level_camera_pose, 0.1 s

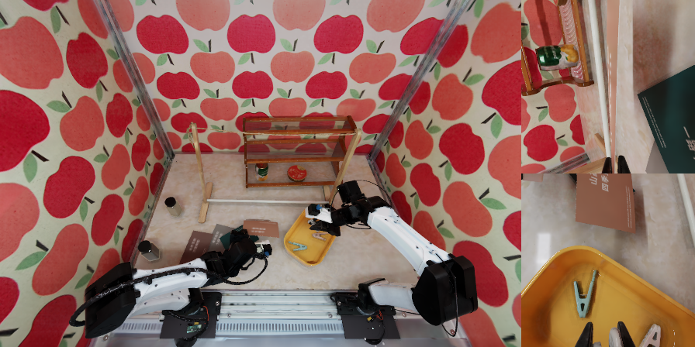R 199 733 354, -68 73 8, 8 -3 100, 18. L -59 778 347, 16 48 86, -8 88 -48, 2. Camera 882, 0 77 64, 100 -1 0
R550683338432573508508497600018 L485695337516548586492588452002

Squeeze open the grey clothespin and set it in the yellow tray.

R549692338432574505505498600006 L484701336511546588495589454000
